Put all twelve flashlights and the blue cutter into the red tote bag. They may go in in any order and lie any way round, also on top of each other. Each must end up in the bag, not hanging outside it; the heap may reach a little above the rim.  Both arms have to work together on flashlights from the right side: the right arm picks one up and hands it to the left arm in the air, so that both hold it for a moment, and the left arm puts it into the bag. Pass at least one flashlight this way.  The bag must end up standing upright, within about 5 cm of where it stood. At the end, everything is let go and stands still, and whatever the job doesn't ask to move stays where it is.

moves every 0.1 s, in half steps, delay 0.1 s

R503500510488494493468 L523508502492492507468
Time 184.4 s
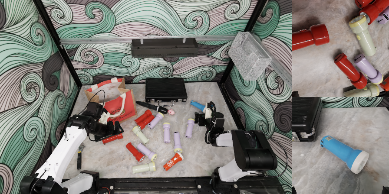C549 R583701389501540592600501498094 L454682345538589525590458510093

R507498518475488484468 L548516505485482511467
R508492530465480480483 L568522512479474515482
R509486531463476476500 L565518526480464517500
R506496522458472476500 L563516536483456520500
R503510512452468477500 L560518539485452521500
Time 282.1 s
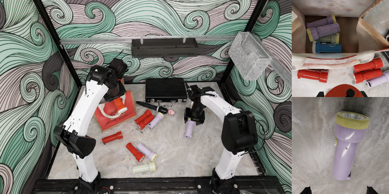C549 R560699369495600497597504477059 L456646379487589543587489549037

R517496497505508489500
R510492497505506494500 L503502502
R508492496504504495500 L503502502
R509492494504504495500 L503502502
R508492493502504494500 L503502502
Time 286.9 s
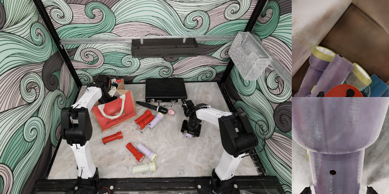C549 R558719361499600500594501465059 L439696405506595531593506463037

L493538485475508517490
L495530484480506510490
L495526484483506510490
L494522488484506508490
L495526489481504509490
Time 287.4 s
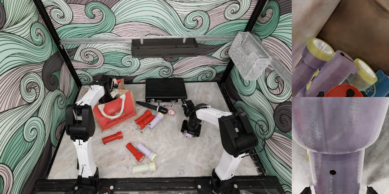C549 R558719361499600500594501465059 L438700403501598522591508460037

L497530488480504510490
L496532485480506510490
L497530483481506509490
L496528482484504505490
L496526482485502504490
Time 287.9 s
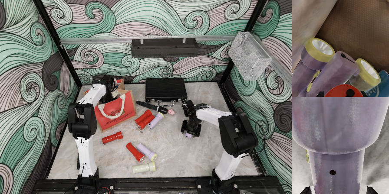C549 R558719361499600500594501465059 L438702404498598518590510458037

L496526482485502504490
L497526483485502504490
L497526483485502504490
L497524483486502502490
L499520484489500502490
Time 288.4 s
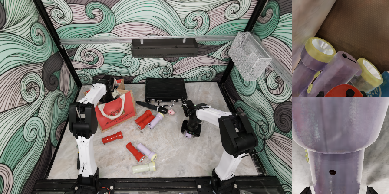C549 R558719361499600500594501465059 L438703404496599516590511457037

L501514486493500500490
L502510487493498500490
L503506490
L502502494
hold
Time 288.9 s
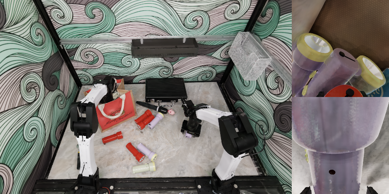C549 R558719361499600500594501465059 L438705402495599512589510456037

hold
L499496504
L501496506
L501496506
L499496504
L499496504
L499496504
L499496504
R500500500500500500460 L499496504503500500516
R500500500500500500460 L501496506503500500516
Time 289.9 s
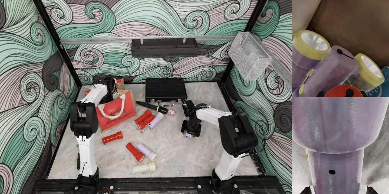C549 R558719361499600500594501465041 L438705401495599510590509457038

R500500500500500500477 L501496506503500500513
R500500500500500500481 L501494506
R500500500500500500481 L501494506
R500500500500500500481 L501494506
R500464500 L503472512519498491500
R500428500 L507450518532494484500
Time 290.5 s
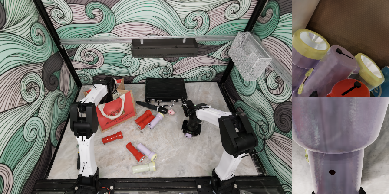C549 R558718360499600499594500465038 L438705401495599511590509457051

R479388502497492510490 L512426524545492476500
R460362500496482522490 L515404533553490472500
R443372493494474532490 L515392543558488468500
R435394480488466536490 L517392547556488467500
R435426470486464537490 L514394552551486468500
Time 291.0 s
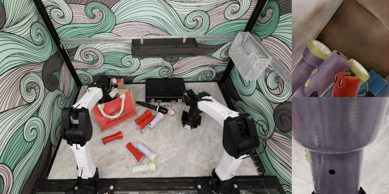C549 R552698364489599498595510472038 L441693403509593536593505464051

R434444469486464539490 L511394560548486468500
R443464476488470533490 L507410555539488474500
R447472481490472530490 L505406551531486475500
R445474487495472531490 L503398547525484476500
R443470490496472532490 L502378551525482476500
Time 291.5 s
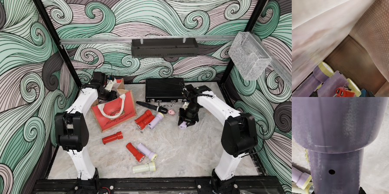C549 R543691361473595487596525485038 L442680411518582554596497473051

R453474493500478527490 L500402540519486481500
R452474495499478529490 L498416509507488480500
R449472492500478530490 L497430483499488477500
R442470495500476534490 L497422470496486475500
R452474495502480528490 L499430474500490480500
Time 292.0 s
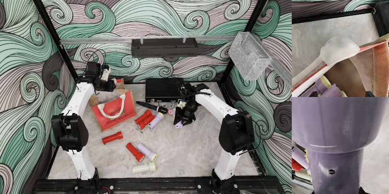C549 R536688361461591482592538495038 L442664415522576561597487482051

R452472495502480531490 L502422457502492477500
R449472495502480531490 L506418438503492472500
R444468496503478537490 L507412423504492468500
R449472495502480531490 L506428435502494474500
R448470494504480532490 L514448431500496473500
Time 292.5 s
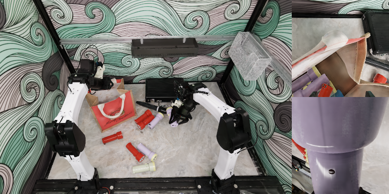C549 R529686361451584478586551503038 L442651405529572563595472488051

R445466494506478536490 L518466424494496471500
R439464495506478539490 L520472415494496468500
R436462496506478542490 L523462411496496468500
R435460497507478545490 L529460410499498467500
R434460499509478546490 L533466410499498467500
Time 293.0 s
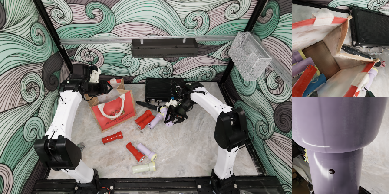C549 R522683360441576473577563511038 L445647390539569561590456492051

R433456500510478547490 L539476412496500468515
R430454501511478550490 L544482416496500468515
R433454500512480548490 L545484421496502468508
R433452500512480551490 L554486426498502469500
R433450500512482551490 L561486431500502470500
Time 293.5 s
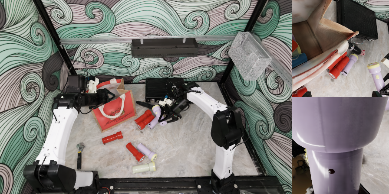C549 R513679360430564468561577519038 L451647373550564559580440498065

R434450502515482551490 L562486436501502471500
R434448502515484551490 L565490446501500471500
R433446503515484553490 L568496455503498472500
R434446502514484552490 L571500460503498472500
R436446503514486552490 L567504480503496475500
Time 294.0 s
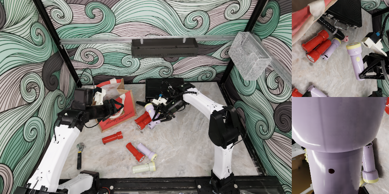C549 R503674359420548464541587527038 L467651357562558553568427499065

R442448502515488551490 L558500498507492478500
R449448502516490546490 L552498511509492482500
R457454498510490540490 L541494515509490484500
R464458496507492535490 L531486515511492485500
R468460494507492535490 L518478516513492489500
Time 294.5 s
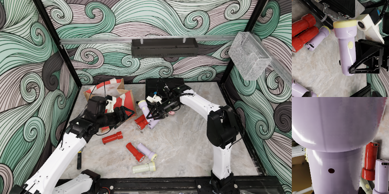C549 R496671360415537464526591533038 L476656355566554551562422502065

R469462492506492532490 L507474515513494492500
R472460492508492533490 L502474514514494495500
R472454492509492531490 L500476510512496497500
R474454491509492531490 L500478507512498497500
R475448489511492533490 L500480507512498497500
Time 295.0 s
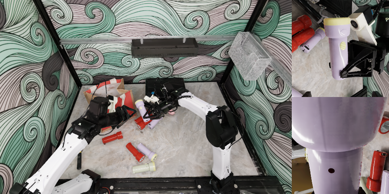C549 R492671361412530463518593533038 L478655356567552553560420502065

R478448489512490531490 L501484506510500497500
R485446487513490527490 L501490506506500499500
R489444487512490524490 L500496503
R493448485512492521490
R495450486510492520490
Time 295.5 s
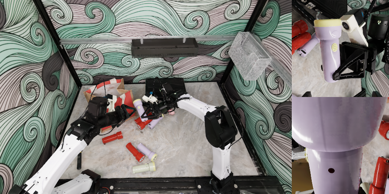C549 R489670361411526463513593533038 L478653357567549556559419499065

R495452486510492520490
R496452485510492520490
R496458485510494517490
R499468487509496512490
R500484493504498505490
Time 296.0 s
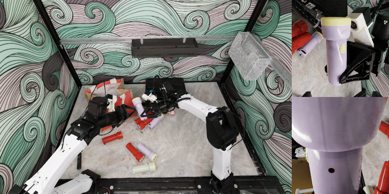C549 R489664360410520462504592538038 L478653357567549556559419499065

hold
R500510503
R500510503
R500510503
R500510503
R500510503
R500510503
R500510503
R500510503
R500508503
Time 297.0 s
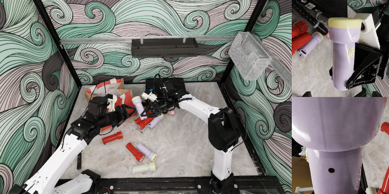C549 R489663359410519461503592539038 L478652357567549556559420499065

R499508504
R499508504
R499508504
R499506504
R498504503
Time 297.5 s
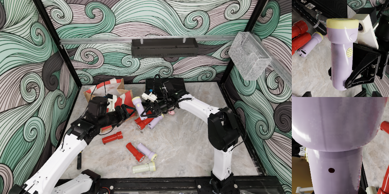C549 R489664359410519461504593538038 L478653357567549556560420499065

hold
hold
hold
L513506527500502500500
L525512551499504502500
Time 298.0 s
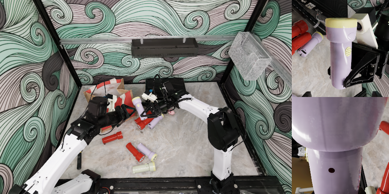C549 R489664359410520461504593538038 L478653357567549555560420499065

L533516564500506503500
L536510556506506499500
L535500540510506497500
L532492534511506495500
L530490530511504495500
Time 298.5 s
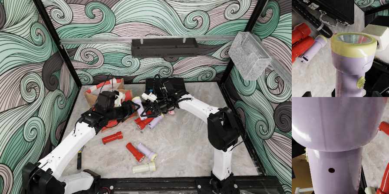C549 R489664360410520462504592538038 L483659367566554552562422501065

L525492526509504494500
L517492517508502496500
L514492515508502496500
L517492515508502496500
L518496516508500496500
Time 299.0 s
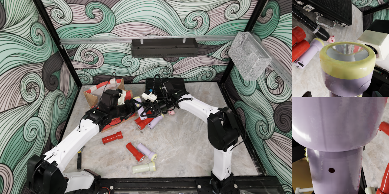C549 R489664360410520462504592538038 L486660370567552552562421499065

L520498517505500496500
L517498515
L511498513
L507494510
L507490508504498495500
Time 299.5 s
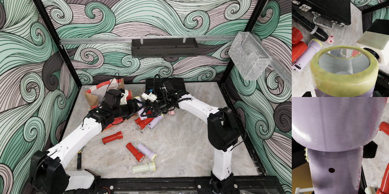C549 R489664360410520462504592538037 L488661371568552552562422498065

L505492506
L505492506
L505492506
L504494505
L503496502
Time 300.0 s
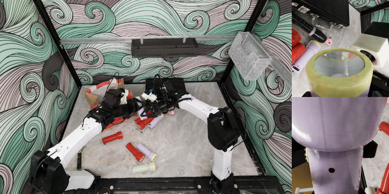C549 R489664360410520462504592538038 L489660372568551553561421497065

hold
hold
hold
hold
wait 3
L500504500500500500460
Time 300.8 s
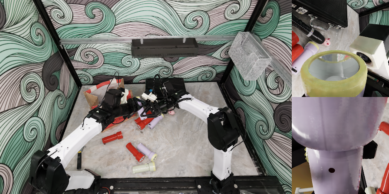C549 R489664360410520462504592538037 L489659372569550553560420497065

L500504500499500502460
L500504500499500502471
L504496498503504500483
L504496498503504500483
L504496498503502500483
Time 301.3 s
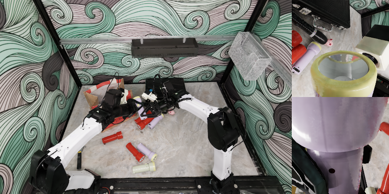C549 R489664360410519461504592538037 L488660373567551554561421499035

L504496498
L504496498
R501502498500500500522 L504496498
R501502498500500500522 L503496500
R501502498500500500517 L503496500
L496500502
R503500502 L496502502
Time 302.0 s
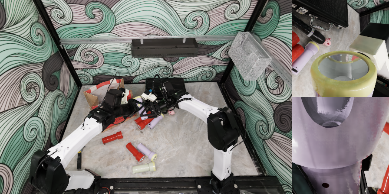C549 R488664359410519461503592538058 L489660372568550553561421497035

R503500502 L496502502
R526496512 L474498488
R551490522 L452494475
R574490527502502494500 L431488469493496510490
R590490526503502490500 L420482466487492518490
R593496509501500486500 L426484468482492524490
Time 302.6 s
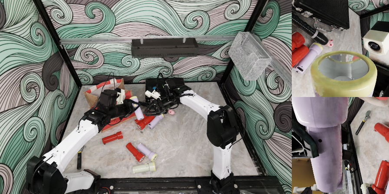C549 R497663365409522464506591542058 L481657371565552555563422498035

R595506493501502476500 L436484476482490529490
R595512485500504470500 L441490479479486532490
R592514486502504467500 L445498484478484533490
R592508486508506466500 L441506496473478540490
R593502484512508464500 L436512503469474546490
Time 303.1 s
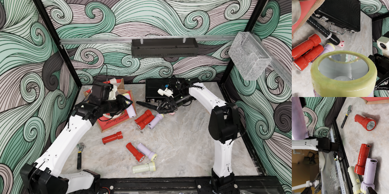C549 R514667368413538469523588542058 L473650370554564555573432507035

R594498480516510462500 L434510506468470551490
R597500477515512459500 L432508505469470552490
R595510478514514458500 L432510502471468553490
R596518481515518456500 L433512500471466553490
R596522481515520456500 L434512502471464553490
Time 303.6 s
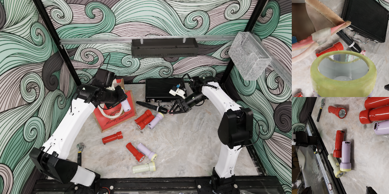C549 R533670366424563483549573549058 L466646377524581553586457527035

R595522485518522456500 L432510502473462554490
R594520490519524457500 L430508504475462554490
R595522493520526455500 L428506500477462555490
R595524493522526457500 L438510487479468542490
R594522494524528458500 L448514477482476531490
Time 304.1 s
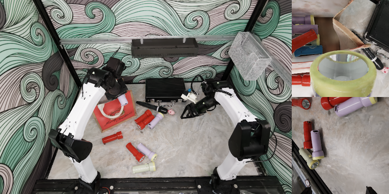C549 R548675363440580500570553548058 L461645384498587549588478543035

R567514497517520470500 L455516467483484523490
R562510501517520473500 L466510472488488516490
R555510503516518475500 L473506480492490514490
R558512498515520476500 L474506481492492514490
R546504499514516481500 L479506485492494511490
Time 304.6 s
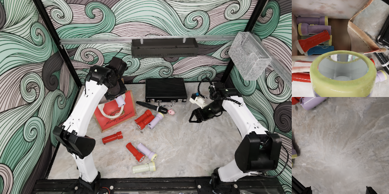C549 R560679361456589513582535545058 L457646381490589545586485548035

R540500500513516485500 L487506488494496508490
R534500500512514487500 L493506492495498504490
R533500499511514488500 L496506495
R530498500510512490500 L500504497
R527498500510512490500
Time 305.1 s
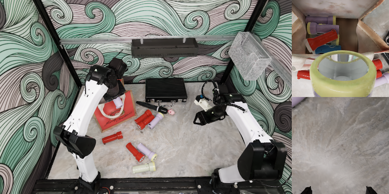C549 R566681361465591522588524541058 L455646380486589543586489550035

R526498499509510492500
R526498499509510492500
R520496500508510493500
R514494501506508495500
R510492500504506498500
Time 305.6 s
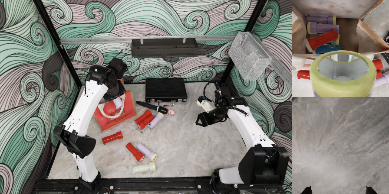C549 R568682361469592526590519539058 L455646380486589543586490550035

R508492499503506500500
R507492498
R507492498
R504492498
R503496500
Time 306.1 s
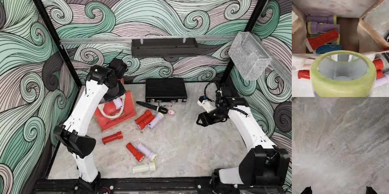C549 R569681361470591527591519538058 L455647380486590542586490550035

R501498498
hold
hold
L485496527502506504490
L468494551501510508490
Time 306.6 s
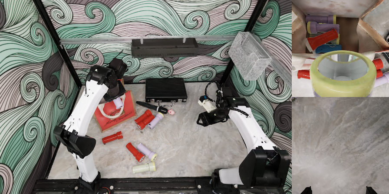C549 R569681361470591528591519537058 L456647380486590542586490549035

L457490572502514511490
L448498581502518514490
L450506575498524516490
L452510569497526518490
L458520571499530519490
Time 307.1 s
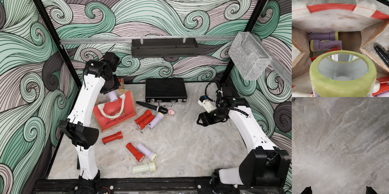C549 R569681361470591528591519537058 L446647395483588544590495543035

L461538563497530520490
L466546560497530520490
L477560552499530519490
L483566547500530517490
L487570538501528516490
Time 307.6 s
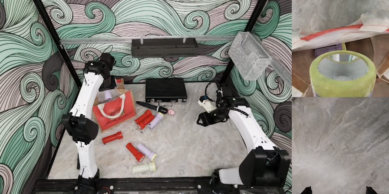C549 R569681361470591528591519537058 L439662403479590539596510527035

L493552527508528513490
L496536519512526511490
L498530513513526509490
L497532510510528510490
L495540506505530511490
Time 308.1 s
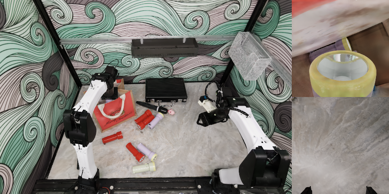C549 R569681361470591527591519537058 L439681403479591536598519510035

L495538504500530510490
L490532507495536511490
L486528509491540513490
L482526514485544514490
L481536513480548517490
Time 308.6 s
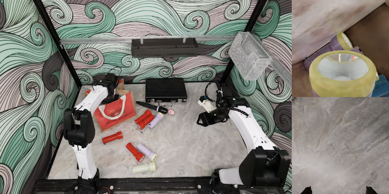C549 R569681361470591527591519537058 L437690402479592534596526488035

L479546515476546519490
L481540516479544519490
L483534510481536516490
L480532503482528514490
L482532504485522511490
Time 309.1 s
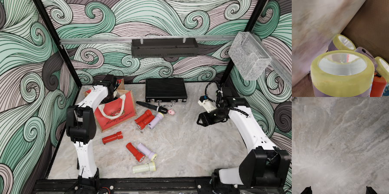C549 R569681361470591527591519537058 L434696405478593530586533462035

L483530500485518511490
L484528498487514511490
L486526499488514509490
L487522501490514510490
L487520501491510508490
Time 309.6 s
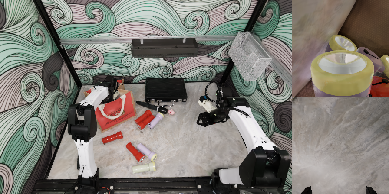C549 R569681361470591527591519537058 L433700405476593527581535452035

L489516502494506505490
L491512498495504504490
L493510500496502502490
L494510498
L494510498
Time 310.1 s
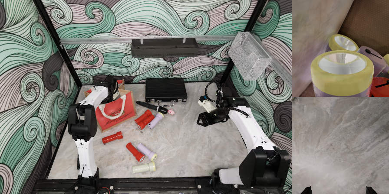C549 R569681361470591527591519537058 L432701405475593527579536450035

L496510499
L496508499
L498504499
L500502497
hold
